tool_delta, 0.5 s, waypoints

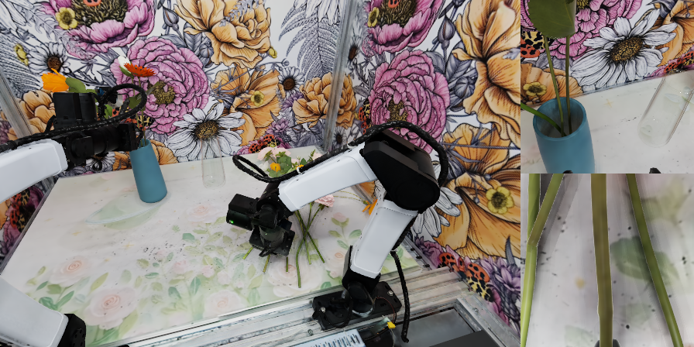R 36 593 495, 6 92 39, 93 9 -35, 4. L -342 326 652, 12 35 93, 99 -6 -10, 44. Camera 633, 0 57 82, 100 0 0

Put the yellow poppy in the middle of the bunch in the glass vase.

R506510498510502505496 L516556445477509510501
